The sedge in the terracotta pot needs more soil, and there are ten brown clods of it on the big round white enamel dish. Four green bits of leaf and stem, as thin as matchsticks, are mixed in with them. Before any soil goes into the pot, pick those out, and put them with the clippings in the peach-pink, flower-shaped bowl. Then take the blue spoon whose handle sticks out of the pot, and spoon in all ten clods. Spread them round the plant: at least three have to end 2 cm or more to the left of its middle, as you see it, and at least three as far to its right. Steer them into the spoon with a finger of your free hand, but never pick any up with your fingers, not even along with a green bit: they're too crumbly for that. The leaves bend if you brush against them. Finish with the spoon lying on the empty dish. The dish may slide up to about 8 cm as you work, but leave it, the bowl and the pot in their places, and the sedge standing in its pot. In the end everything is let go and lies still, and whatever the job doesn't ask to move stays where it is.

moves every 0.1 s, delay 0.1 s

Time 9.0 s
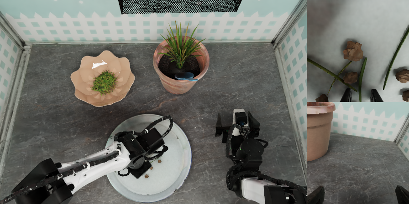C566 R569702331502522598598482502094 L483726289498600498568500426017

L499505500500499500493
L498505499
L498505499
L498505499
L498505499
L498505499
L498505499
L498505499
L499505499500500501490
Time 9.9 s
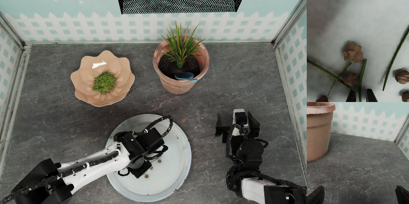C566 R569702331502522598598482502094 L483726290498600498568500426010

L498505499500500501490
L498505498
L498505498
L498505498
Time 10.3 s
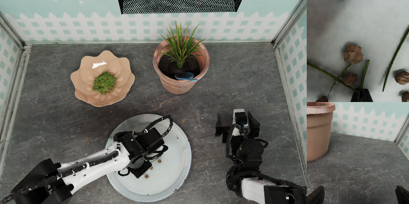C566 R569702331502522598598482502094 L483726290499600499568500426002

L498505498
L498499498
L498494498
L498484498
L498474498
L499464499
L502455501
L504460502502500498500
L502468501502500497500
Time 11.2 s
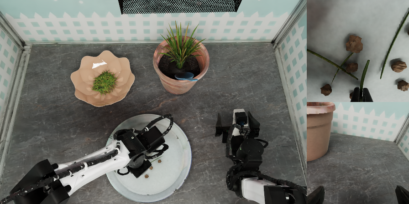C566 R569702331502522598598482502094 L483720289497600497568500426002

L501477500
L501481500
L502482501
L503482502502500497500
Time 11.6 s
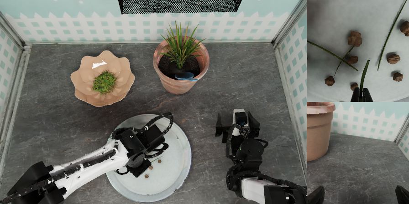C566 R569702331502522598598482502094 L482719289496600496568500426002

L504483503502500497500
L504488503
L502495501
hold
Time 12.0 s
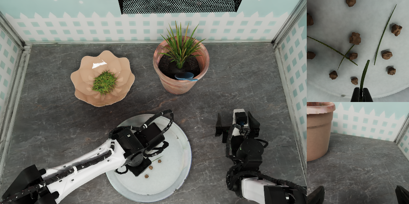C566 R569702331502522598598482502094 L483714290499600499568500426002

hold
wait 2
L495495511503497499500
L491488522507494497500
L486482533508492496500
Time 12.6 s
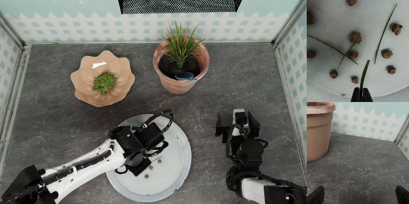C566 R569702331502522598598482502094 L482714291499600499569500428002

L483478540510492496500
L483477543510493497500
L488483533508497498500
L487485533508498499500
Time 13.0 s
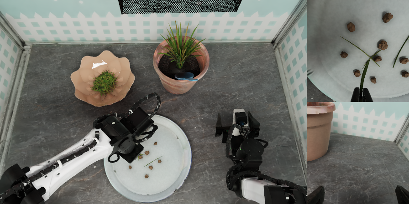C566 R569702331502522598598482502094 L477707303503600506577501436002

L485485534508497499500
L482482541509496498500
L485485535508497499500
L486487535508497499500
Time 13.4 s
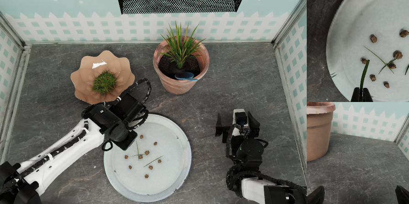C566 R569702331502522598598482502094 L471703312506599512580503440002

L486489537508498499500
L484489543509497498500
L486493538507497499500
L488498539507497499500
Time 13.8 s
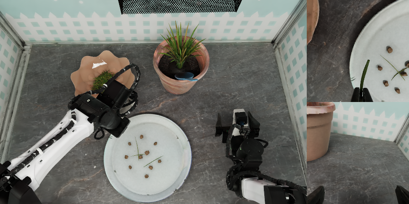C566 R569702331502522598598482502094 L466698322508598519583504445002

L488501541507497499500
L485501547507496499500
L488501541507497499500
L490501542507497498500
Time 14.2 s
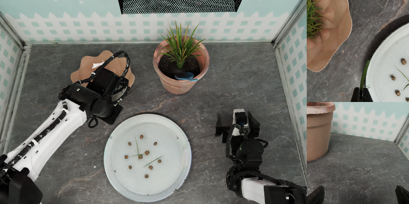C566 R569702331502522598598482502094 L461696333508597524586505450002

L490503542507497498500
L487503549508496497500
L489504542507497498500
L489506542508497498500
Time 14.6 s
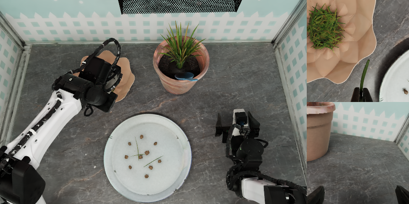C566 R569702331502522598598482502094 L455695344508595530589507455002

L491506544508498497500
L489507551509497496500
L489507544508497497500
L489511543509497497500
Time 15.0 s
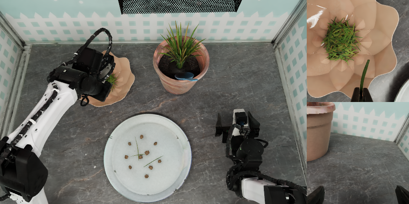C566 R569702331502522598598482502094 L450696354508593535591507460002

L491514544509496496500
L491515548510496496500
L488522550510496496500
L489528547509497497500
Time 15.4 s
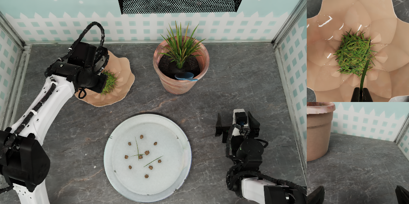C566 R569702331502522598598482502094 L446701364509591540593506465002

L494529538507499497500
L498529531506501498500
L502521523506501499500
L503515519506502499500
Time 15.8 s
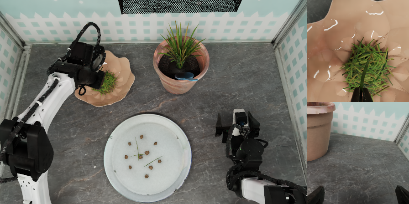C566 R569702331502522598598482502094 L443709371509590542594506467002

L503511515505501499514
L502511511504501499514
L501513509502501500511
L501514508
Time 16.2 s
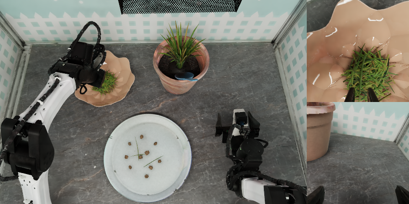C566 R569702331502522598598482502094 L444708372510589545594506467014

L501514507
L501514507
L506492496
L511467485
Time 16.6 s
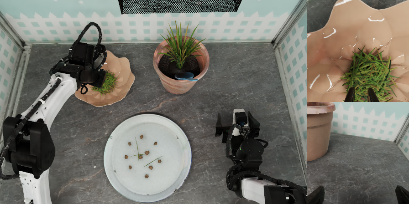C566 R569702331502522598598482502094 L444711373510589544594506467014

L517460472499499500500
L521456462498496499500
L525456457497494499500
L517467465497494500500
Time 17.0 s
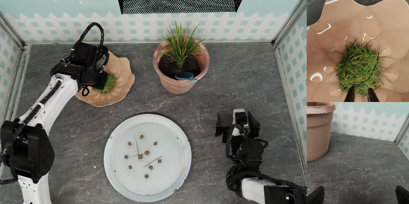C566 R569702331502522598598482502094 L451702365511590542594504467014

L513479464495492501500
L511487460493491501500
L513488453492490502500
L512484462495492501500
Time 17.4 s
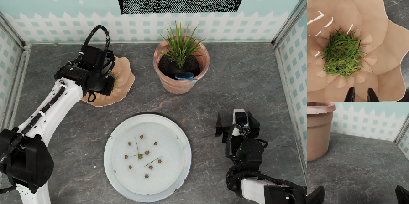C566 R569702331502522598598482502094 L455702356509593536596502471014

L513482463496492501500
L511485461495490501500
L513490455494489502500
L510490462495491502500
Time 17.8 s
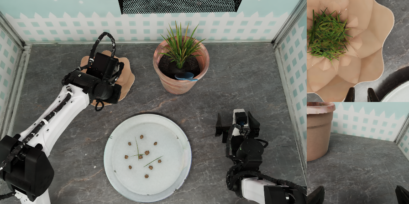C566 R569702331502522598598482502094 L461701346507595531597501476014

L511491462495491502500
L510492461495490502500
L512495455494490502500
L509493462496492502500
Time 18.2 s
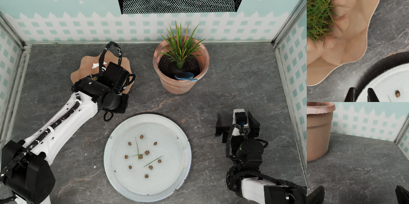C566 R569702331502522598598482502094 L467703336505597524598500482014

L509495463496491502500
L508497463495490502500
L510500457494489502500
L507497464495492502500
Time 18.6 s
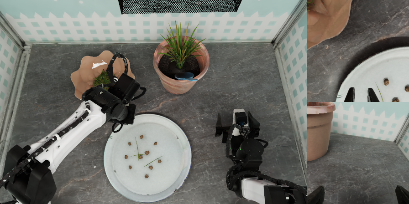C566 R569702331502522598598482502094 L474706324503598518599499488014

L507499464495491502505
L507501464495490502505
L510506457493490502500
L508503464494492502500
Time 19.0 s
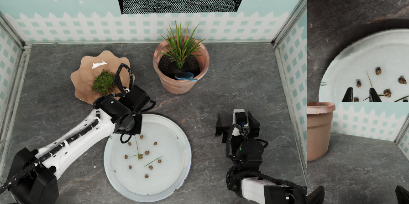C566 R569702331502522598598482502094 L479710315501599512600500494018

L507506465494492501500
L506511467493490501500
L506516465491490501500
L507518471490490501500
